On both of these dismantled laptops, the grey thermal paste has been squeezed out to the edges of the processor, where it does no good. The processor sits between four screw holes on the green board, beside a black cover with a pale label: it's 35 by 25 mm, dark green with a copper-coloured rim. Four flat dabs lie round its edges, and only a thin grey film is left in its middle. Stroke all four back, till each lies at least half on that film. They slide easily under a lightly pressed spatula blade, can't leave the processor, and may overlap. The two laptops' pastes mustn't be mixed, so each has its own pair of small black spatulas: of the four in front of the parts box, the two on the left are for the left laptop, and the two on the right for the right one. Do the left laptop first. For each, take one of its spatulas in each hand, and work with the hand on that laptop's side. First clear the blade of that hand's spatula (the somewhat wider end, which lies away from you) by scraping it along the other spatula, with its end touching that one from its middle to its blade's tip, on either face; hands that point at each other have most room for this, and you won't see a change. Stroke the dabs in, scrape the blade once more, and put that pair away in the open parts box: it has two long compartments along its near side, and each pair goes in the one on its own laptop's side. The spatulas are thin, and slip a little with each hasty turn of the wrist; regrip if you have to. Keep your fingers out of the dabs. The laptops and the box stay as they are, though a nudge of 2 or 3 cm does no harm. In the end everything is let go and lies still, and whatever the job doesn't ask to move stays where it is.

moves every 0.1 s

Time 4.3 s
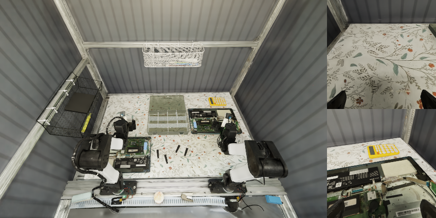C551 R596692379519529594598501479095 L427697382483539591598506516094

R490500493499499500460
R481500486499498500460
R472500477498497500460
R470499472498498500473
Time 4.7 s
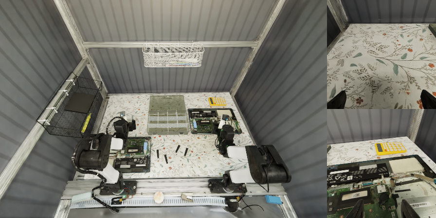C551 R588691375514529595599500486040 L427697382483539591598506516094

R471501471497500500482
R483504478497502500495
R486507477496503500500
R485508474495503500500
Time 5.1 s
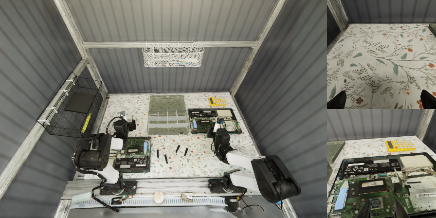C551 R577690368509531595600499491029 L427697382483539591598506516094

R476506470495502500500
R485505477496503500500
R488509476495505499500
R488510475495505499500
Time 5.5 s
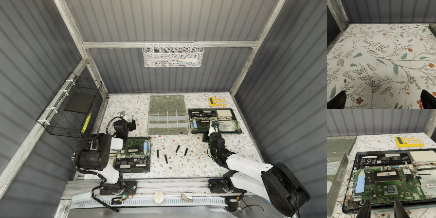C551 R567690361504533594600499496029 L427697382483539591598506516094

R478507471496503499500
R489504479497505500500
R490503480497506499500
R487499481498506500500
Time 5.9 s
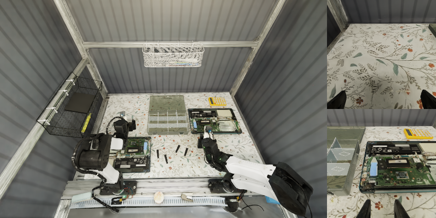C551 R558693352501538593600497500029 L427697382483539591598506516094

R475496477499503501500
R486497484499505501500
R489501485499506499500
R486503484499505499500
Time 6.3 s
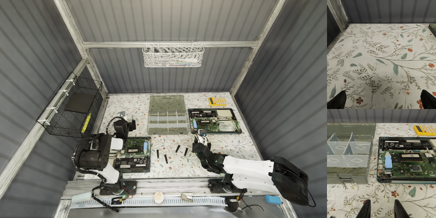C551 R549693346497540592600498505029 L427697382483539591598506516094

R476503479498502499500
R485500486499503500500
R486500487500504500500
R484503486500504499500
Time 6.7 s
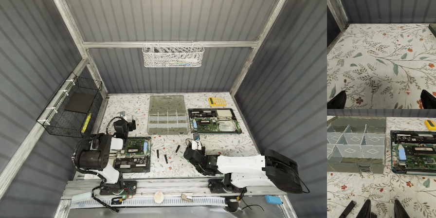C551 R539695340493544590600498509029 L427697382483539591598506516094

R474505481499501498500
R483502488
R485501489501502500500
R483503487500501499500
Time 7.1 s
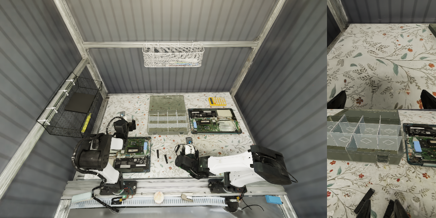C551 R530698335489547588599499513029 L427697382483539591598506516094

R474504483500499498500
R481502488
R482502489501501499500
R480504487500500498500
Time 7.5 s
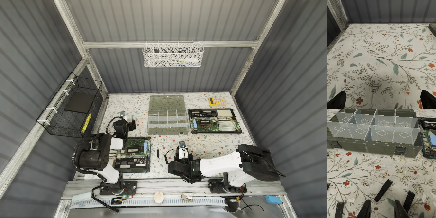C551 R521700329485550586598499518029 L427697382483539591598506516094

R472506483499498498500
R480503487
R484505489500499498500
R486507490499499497500
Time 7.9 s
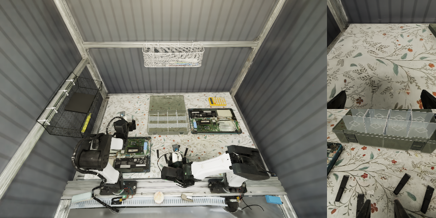C551 R510702323481551584597500522029 L427697382483539591598506516094

R483509489499499497500
R485508490499499497500
R493506494
R497507496
